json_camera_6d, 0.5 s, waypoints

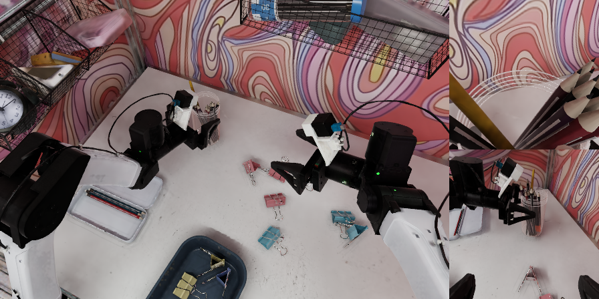R 137 0 596, -75 -32 57, 61 -67 43, 94. L -54 -93 757, 67 -54 52, 74 57 -36, 78. Camera 722, 0 -53 -85
{"right": {"position": [0.137, 0.000, 0.596], "rotation": [-0.246, -0.676, -0.695, 0.608, -0.666, 0.432], "gripper": 0.094}, "left": {"position": [-0.054, -0.093, 0.757], "rotation": [0.102, -0.620, -0.778, 0.740, 0.570, -0.358], "gripper": 0.078}}

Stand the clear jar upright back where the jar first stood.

{"right": {"position": [0.137, 0.000, 0.596], "rotation": [-0.245, -0.677, -0.694, 0.608, -0.665, 0.433], "gripper": 0.094}, "left": {"position": [-0.046, -0.086, 0.765], "rotation": [0.135, -0.587, -0.799, 0.427, 0.762, -0.488], "gripper": 0.067}}
